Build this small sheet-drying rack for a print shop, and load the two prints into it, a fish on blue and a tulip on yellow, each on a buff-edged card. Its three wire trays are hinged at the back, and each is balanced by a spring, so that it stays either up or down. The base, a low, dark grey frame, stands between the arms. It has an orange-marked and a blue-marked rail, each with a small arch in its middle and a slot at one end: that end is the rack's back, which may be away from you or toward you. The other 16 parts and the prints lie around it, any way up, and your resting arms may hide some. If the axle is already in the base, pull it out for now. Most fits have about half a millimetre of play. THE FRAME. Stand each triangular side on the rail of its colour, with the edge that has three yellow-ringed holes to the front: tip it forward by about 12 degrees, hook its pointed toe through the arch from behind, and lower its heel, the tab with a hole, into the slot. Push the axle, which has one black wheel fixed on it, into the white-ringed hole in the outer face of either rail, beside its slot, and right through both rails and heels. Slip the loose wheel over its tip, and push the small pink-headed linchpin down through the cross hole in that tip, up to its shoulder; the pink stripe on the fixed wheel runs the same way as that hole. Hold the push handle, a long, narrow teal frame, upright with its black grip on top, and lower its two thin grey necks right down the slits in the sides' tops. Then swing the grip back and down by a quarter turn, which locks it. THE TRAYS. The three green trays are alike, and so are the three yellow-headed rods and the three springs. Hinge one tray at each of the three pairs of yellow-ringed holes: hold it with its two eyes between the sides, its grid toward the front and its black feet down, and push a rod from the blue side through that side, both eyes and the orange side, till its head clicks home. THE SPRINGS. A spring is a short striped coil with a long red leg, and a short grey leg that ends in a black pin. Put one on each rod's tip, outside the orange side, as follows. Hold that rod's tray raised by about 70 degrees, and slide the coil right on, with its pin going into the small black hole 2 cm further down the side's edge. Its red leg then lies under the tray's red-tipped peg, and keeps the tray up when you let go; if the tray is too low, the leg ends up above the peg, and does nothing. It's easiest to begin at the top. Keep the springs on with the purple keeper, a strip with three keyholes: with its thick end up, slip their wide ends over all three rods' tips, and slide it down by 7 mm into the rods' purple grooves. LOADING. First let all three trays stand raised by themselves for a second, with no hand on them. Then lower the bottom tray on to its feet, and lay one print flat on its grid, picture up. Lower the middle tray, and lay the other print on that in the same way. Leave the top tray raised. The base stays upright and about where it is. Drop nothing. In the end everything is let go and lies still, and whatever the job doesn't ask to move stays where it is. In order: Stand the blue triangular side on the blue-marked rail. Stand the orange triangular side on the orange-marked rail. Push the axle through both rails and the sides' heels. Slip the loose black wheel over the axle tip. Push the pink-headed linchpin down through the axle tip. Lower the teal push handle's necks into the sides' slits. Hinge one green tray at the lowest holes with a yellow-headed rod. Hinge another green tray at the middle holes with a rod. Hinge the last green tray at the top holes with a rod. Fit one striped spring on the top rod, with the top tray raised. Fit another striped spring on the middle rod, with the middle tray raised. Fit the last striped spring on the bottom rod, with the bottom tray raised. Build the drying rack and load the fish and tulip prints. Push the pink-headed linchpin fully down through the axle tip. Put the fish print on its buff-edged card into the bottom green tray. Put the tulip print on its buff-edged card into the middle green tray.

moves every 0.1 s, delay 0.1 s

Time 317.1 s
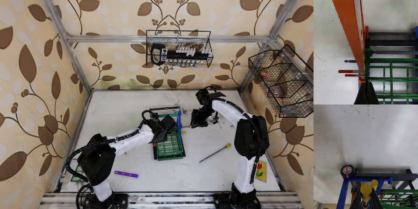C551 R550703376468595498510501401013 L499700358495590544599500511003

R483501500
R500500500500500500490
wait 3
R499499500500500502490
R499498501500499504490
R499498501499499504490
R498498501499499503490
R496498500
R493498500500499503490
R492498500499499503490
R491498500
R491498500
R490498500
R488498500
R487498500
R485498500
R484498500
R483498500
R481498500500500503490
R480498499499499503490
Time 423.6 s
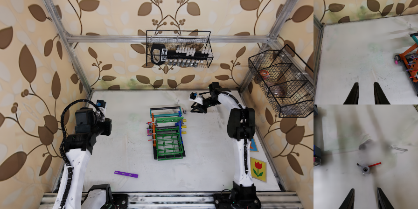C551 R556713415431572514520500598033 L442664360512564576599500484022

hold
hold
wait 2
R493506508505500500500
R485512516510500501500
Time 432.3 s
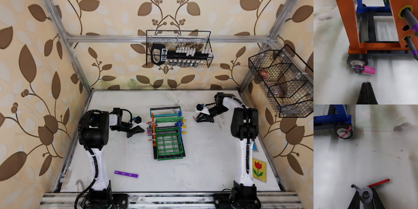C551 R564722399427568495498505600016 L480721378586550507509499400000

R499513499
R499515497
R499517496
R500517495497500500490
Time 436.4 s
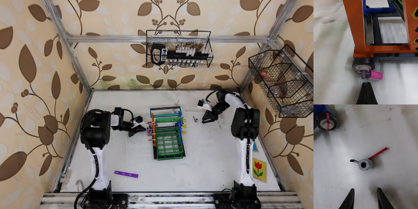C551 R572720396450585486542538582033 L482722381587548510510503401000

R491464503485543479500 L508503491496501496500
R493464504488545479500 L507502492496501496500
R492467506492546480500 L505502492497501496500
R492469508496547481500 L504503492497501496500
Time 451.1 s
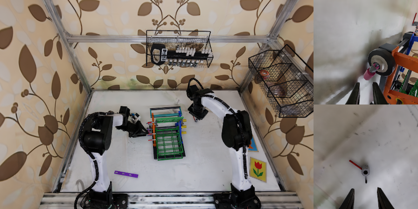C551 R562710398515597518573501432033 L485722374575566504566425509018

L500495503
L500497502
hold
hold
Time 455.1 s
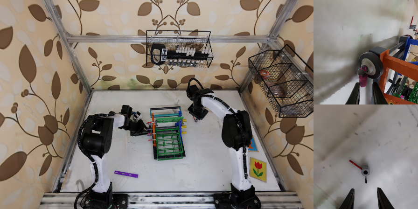C551 R562710398515597518573501432033 L487719375573568509567426508019

L503491500500501497500
L503491500500501497500
L503491501
L503492501500501497500
L503494501501501497500
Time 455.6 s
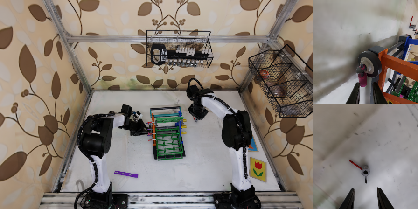C551 R562710398515597518573501432033 L487719375573568508567427508019

L503495501501501497500
L503495501501501497500
L503495501
L501495501
L500495501500501498500
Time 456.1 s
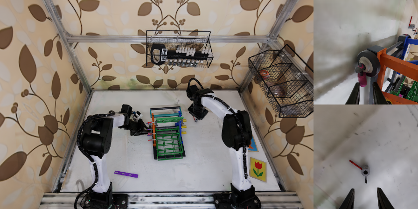C551 R562710398515597518573501432033 L487718375573567508567426508019

L499493502
L499493503
L499493505
L495497505
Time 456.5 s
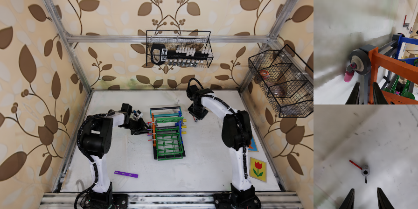C551 R562710398515597518573501432033 L490714376578563506563422506019

L490503504499498505500
L489503505499498505500
L489502507499498505500
L489504507499497506500
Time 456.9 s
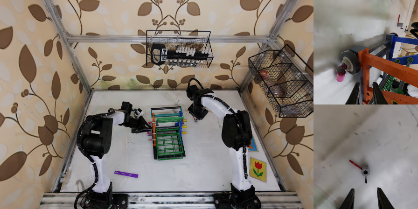C551 R562710398515597518573501432033 L490711378579561506561421504019

L487509505498497507500
L486512504497497508500
L485513505497497508500
L485514506497497508500
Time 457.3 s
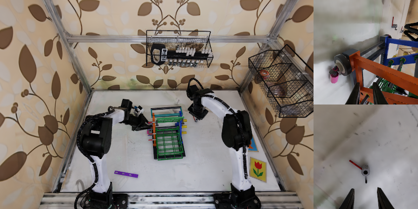C551 R562710398515597518573501432033 L491707379580560507560420503019

L484517506497496508500
L484519506497496508500
L484520507497496508500
L485520509497496508500
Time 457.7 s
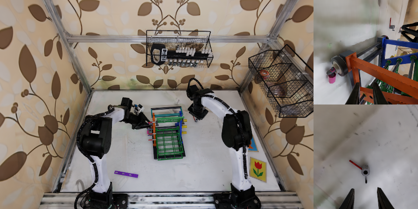C551 R562710398515597518573501432033 L491706380580560506560420502019

L485521508497496508500
L486522507497496508500
L486523506497496508500
L486523505497496508500
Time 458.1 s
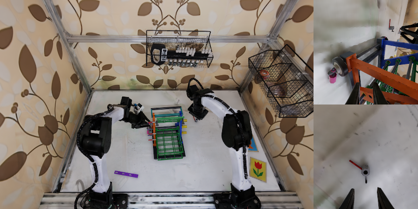C551 R562710398515597518573501432033 L490706381580560507560420502019

L486523505497496508500
L487522504497496508500
L488520503498497508500
L489514502499497507500
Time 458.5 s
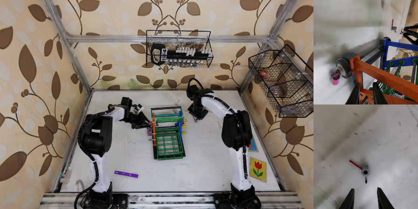C551 R562710398515597518573501432033 L489709381578562506562422505019

L492508502500498505500
L495504500
L498503499
L500501498
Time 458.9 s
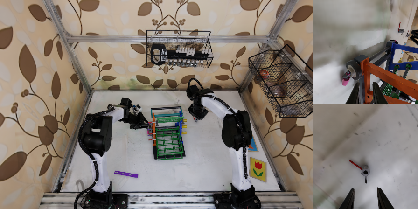C551 R562710398515597518573501432033 L487711382575566508566425506019

L500501498
L500500498
L501500498
L500500498
L500500498
L500500498
hold
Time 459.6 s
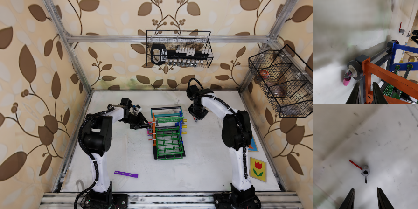C551 R562710398515597518573501432033 L487712382575566508566425506019

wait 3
L499500498
L498500497
L495501497501501499500
L494501498
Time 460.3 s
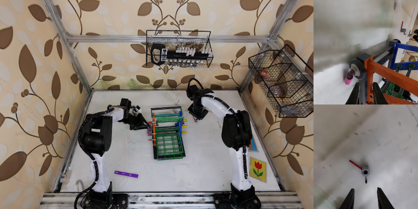C551 R562710398515597518573501432033 L486713381574567507566425506019

L496502497
L500504495502500498500
L503505494502500498500
L504503495503501498500
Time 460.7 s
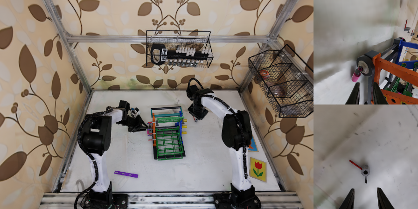C551 R562710398515597518573501432033 L484717378574567506567426508019

L505500499504501498500
L505499500505500498500
L506501500505500498500
L506501500504500498500
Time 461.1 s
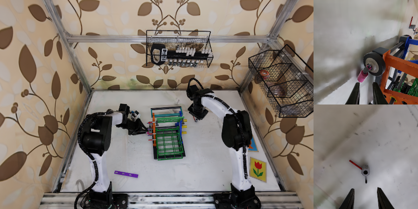C551 R562710398515597518573501432033 L484720376574567506566426508019

L507500503504500498500
L507501504503500498500
L507502502
L508504500500500498500
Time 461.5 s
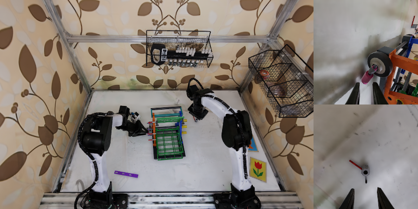C551 R562710398515597518573501432033 L484722376574566508566425506019

L507503499
L507502500
L506501500
L506501500
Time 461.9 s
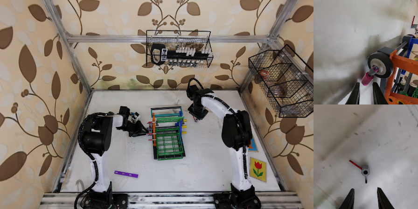C551 R562710398515597518573501432033 L484722376574566508566425506019

L506502500
L506502499
L505501499
L503501500
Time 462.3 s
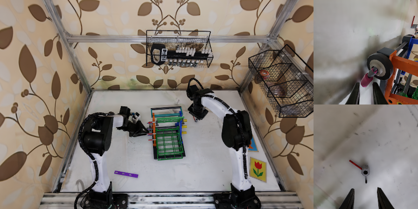C551 R562710398515597518573501432033 L486722376575566508566425506019

hold
hold
hold
hold
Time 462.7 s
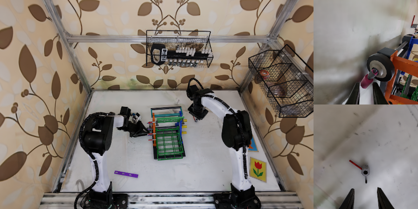C551 R562710398515597518573501432033 L486723375575565507565424507019

hold
L501499501
L502499502
L503499502
L504499502
L505499503
L505499503
L505499503
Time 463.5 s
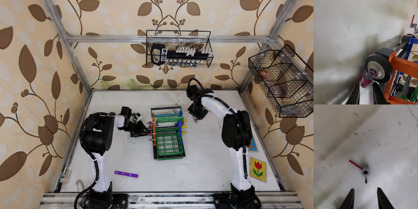C551 R562710398515597518573501432033 L487723375576565507565424507019

L505498503
L505497503
L506496503
L506494503
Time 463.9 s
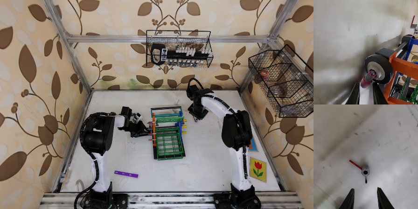C551 R562710398515597518573501432033 L487723375576565507565424509019

L506493503
L506492503
L506491503503502501500
L506491504503502501500
L506491503503502501500
